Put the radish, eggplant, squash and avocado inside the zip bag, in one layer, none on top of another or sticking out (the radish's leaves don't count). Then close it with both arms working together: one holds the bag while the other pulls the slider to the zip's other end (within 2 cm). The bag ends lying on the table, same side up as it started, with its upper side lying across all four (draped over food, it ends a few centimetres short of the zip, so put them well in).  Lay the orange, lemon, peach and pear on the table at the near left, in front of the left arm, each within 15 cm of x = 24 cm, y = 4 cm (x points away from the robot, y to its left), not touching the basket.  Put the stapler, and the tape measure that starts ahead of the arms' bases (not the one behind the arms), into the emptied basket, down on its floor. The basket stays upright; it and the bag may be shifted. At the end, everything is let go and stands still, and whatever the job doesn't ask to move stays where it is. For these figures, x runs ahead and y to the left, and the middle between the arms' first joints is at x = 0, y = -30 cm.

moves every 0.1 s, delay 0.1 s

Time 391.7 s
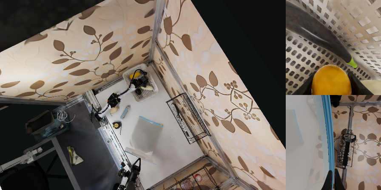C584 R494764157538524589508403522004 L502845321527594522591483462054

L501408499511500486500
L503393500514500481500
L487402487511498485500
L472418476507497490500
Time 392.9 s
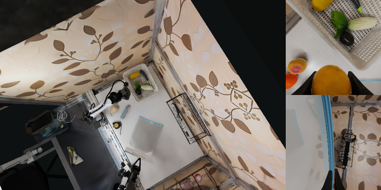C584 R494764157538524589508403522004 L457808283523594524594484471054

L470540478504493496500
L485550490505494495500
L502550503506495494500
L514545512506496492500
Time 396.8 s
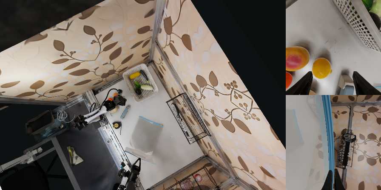C584 R494764157538524589508403522004 L450821277528590532595478477073

L524456531501482498495
L538480546501476496490
L546494555503472494490
L550501560505471490490
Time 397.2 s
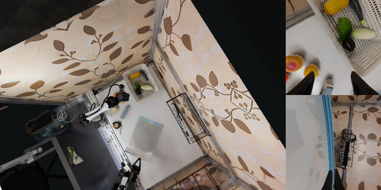C584 R494764157538524589508403522004 L463810289525589538597475495061

L555498565508470486492
L557494567510471483495
L557491569511471481500
L552492565511473481500
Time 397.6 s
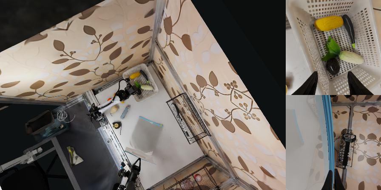C584 R494764157538524589508403522004 L479812306522585548593466516054

L547493562511474482500
L538495554509477485500
L532496548508480487500
L521500537506484491500
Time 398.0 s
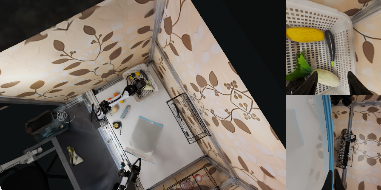C584 R494764157538524589508403522004 L499812325523575562579449533054

L512505529504486494500
L502510518502490498500
L496512511500494501500
L492510507500496502500
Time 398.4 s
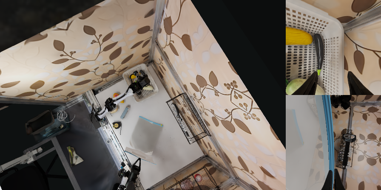C584 R494764157538524589508403522003 L503814330521572566573444539054

L493505506500497501500
L494504507
L495504506
L495504506
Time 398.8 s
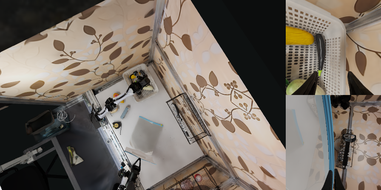C584 R494764157538524589508403522003 L503815330521573566573444539054

L495504506
L495504505
L497503504
L499502502
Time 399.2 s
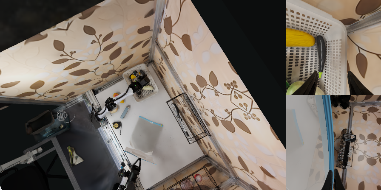C584 R494764157538524589508403522003 L502815332519573566573444540054

hold
hold
hold
hold
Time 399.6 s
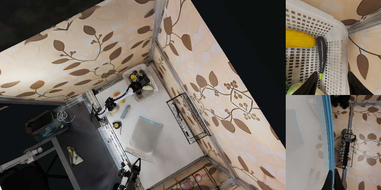C584 R494764157538524589508403522003 L502816332518573566573445541054

hold
L501510501500501501500
L502521503500502502500
L503540505500503503500
L504554508500504505500
L506557513500504505500
L508551517501504503500
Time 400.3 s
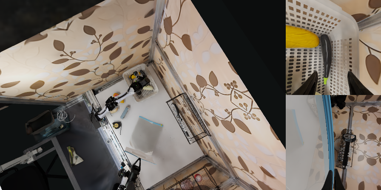C584 R494764157538524589508403522003 L502830333516575565576449540054

L509539521502503501500
L509529523502503499500
L510520522502503498500
L512511521502503497500
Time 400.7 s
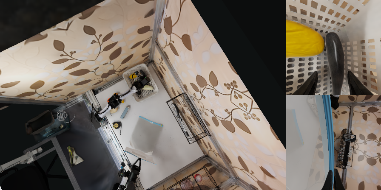C584 R494764157538524589508403522003 L502845339513575564578452540054

L512503516501503497500
L510505511500503498500
L507505504499503498500
L504505500498504499500
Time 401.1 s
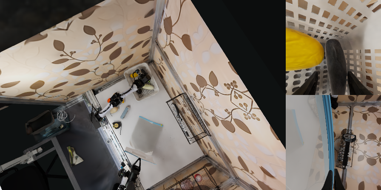C584 R494764157538524589508403522003 L504845344515573567577449539054

L504505498498504500495
L504505498498503500495
L504505498498503499490
L504505498498503499490
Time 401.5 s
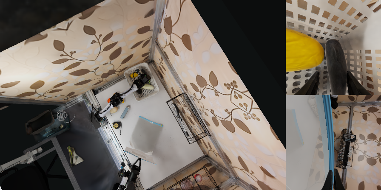C584 R494764157538524589508403522003 L504845344515573567577449538046

L503505498498503500490
L501505497498502501490
L500505497498502501490
L499506497498501501490
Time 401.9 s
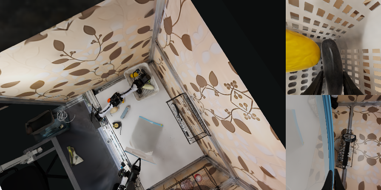C584 R494764157538524589508403522003 L505845344518573566577448537033

L499505497498501501490
L499505497499500501490
L499505497499500501490
L499505497499500501495
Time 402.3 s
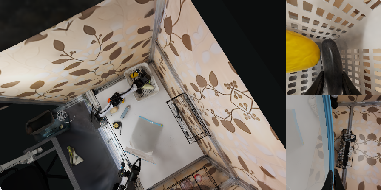C584 R494764157538524589508403522003 L505845344518573566577448537031

L499505497499500501495
L499504497499500501495
L499504497499500501505
L499504498
L499504498
L498504498
L499504498
L498504498
L498503498
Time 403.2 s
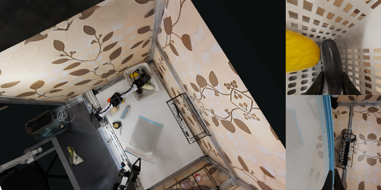C584 R494764157538524589508403522003 L505845344518573566577448537031

L498504499
L499503498
L499503498
L499503498
L498490493
L496478488
L495457486500500499500
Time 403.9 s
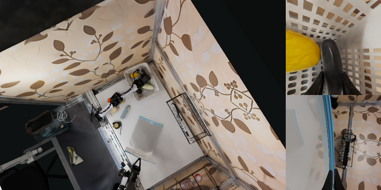C584 R494764157538524589508403522003 L505845344518573566577448537031

L494435487502500497500
L498406488508501492500
L503381492514502486500
L507373479517509484500
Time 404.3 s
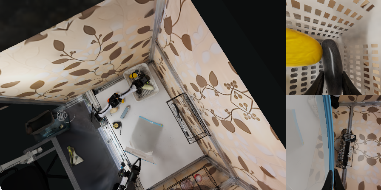C584 R494764157538524589508403522003 L502838338515576563579453538031

L510374465518516486500
L511400441515527493500
L516423426513535497500
L516442414511540502500
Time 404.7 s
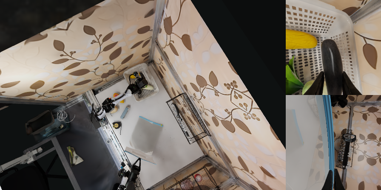C584 R494764157538524589508403522003 L501818320529574561586452518031

L516449411510542503500
L516448412510543503500
L514448411509543503500
L511451409508543504500
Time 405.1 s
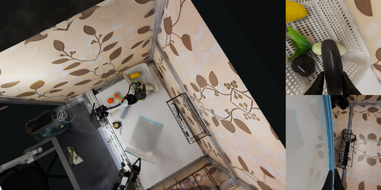C584 R494764157538524589508403522003 L503816289542579544591464478031

L508457407507543506500
L505463406506543507500
L502467406505542508500
L502471407505543505500
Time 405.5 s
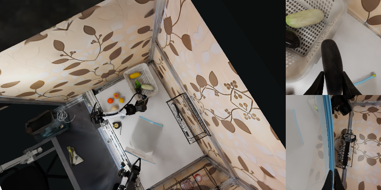C584 R494764157538524589508403522003 L503816256544587523576478438031

L504471408505544501500
L506478409505545496500
L508483409505545493500
L509490409504546491500
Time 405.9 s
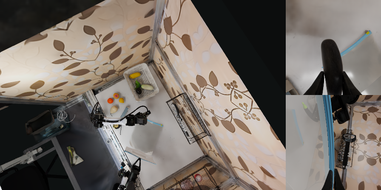C584 R494764157538524589508403522003 L501818225540592504541486410031

L512494408503546490500
L517498407502547490500
L519503406502547490500
L521502408501545490500
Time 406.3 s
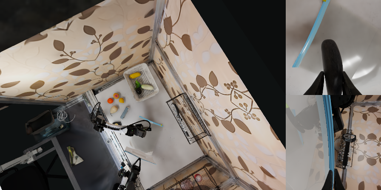C584 R494764157538524589508403522003 L498826200534593489500488401031

L523495411498543488500
L524495429497534487500
L522500445496526487500
L520505468496515488500
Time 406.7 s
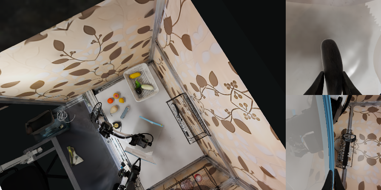C584 R494764157538524589508403522003 L498836175524595478460489409031

L523505480495508487500
L524504488495504487500
L523505490495502487500
L524501490495501488500
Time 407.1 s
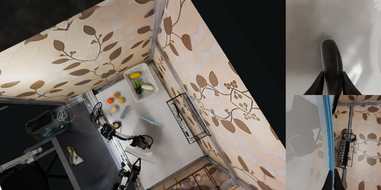C584 R495764157540524589509403522003 L497845170522594474450488414031

R498500501500498500505 L523503492496500489500
R496500502 L522502494497499490500
R495500502500497500500 L521502495498499490500
R494500503500496500500 L520502496498499491500
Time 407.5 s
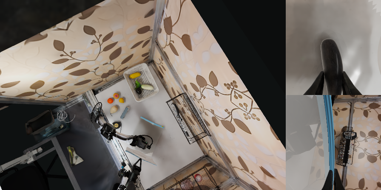C584 R496764157542524588509403522003 L498845169524593472449487415031

R495500502500497500500 L520502497498499491500
R495500502500497500500 L520501496499499491515
R495500502500497500500 L520501497499499491515
R495500502 L519500497499499492510
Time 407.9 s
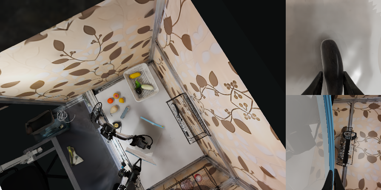C584 R494764158537524590508403522003 L498848169524593472449487415045

R503500499 L520489496498499491500
R503500499 L520489496498499491500
R503500499 L520489496498499491500
R503500499 L520489496498499491500
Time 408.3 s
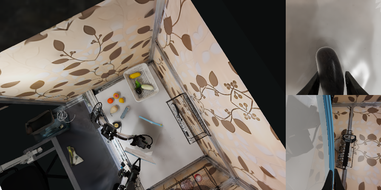C584 R494764157537524590508403523003 L498848169524593472449487415045

R503500499 L520489496498499491500
R502500499 L520489497498499491500
R503499499 L518489497499499492500
R503500499 L514490498499499494500
R503499499 L511490499499499495500
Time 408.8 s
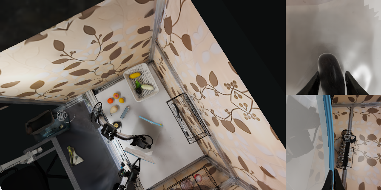C584 R494764158537524590508403523003 L501848168528592471449489415045

R503499499 L508490499499499496500
R503500499 L506491499499500497500
R502499499 L504491499
R502499499 L503493499
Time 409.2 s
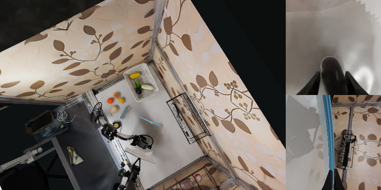C584 R494764157538524589508403523003 L503847168530591472449490415045

L501494499
L499496499
L499497499
L499497499
L499497499
L499497499
L499497499
L499497500
L499497500
L499497500
L499497500
L499497500
L499498500
L499498500
L499498500
L497485502
L495473504
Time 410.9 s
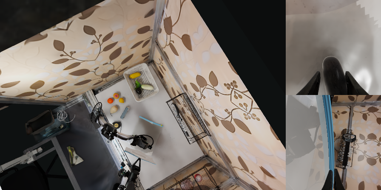C584 R494764157538524589508403522003 L503846168531591471449491415045

L492459514500499500500
L492449523501498499500
L490456551502496499507
L488467574503494499507
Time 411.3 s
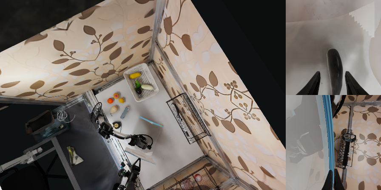C584 R494764157538524589508403522003 L502830174535589471450492414048

L483481591505493500509
L480492595506493501506
L480494590506495501509
L481493586505496500506
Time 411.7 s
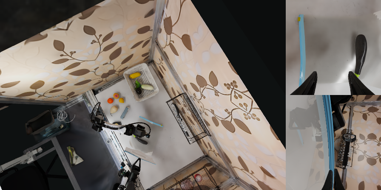C584 R494764157538524589508403522003 L499821202541589478460496409058

L485492585505496500507
L487492585505496500505
L493494585505495501506
L498496585505495502500
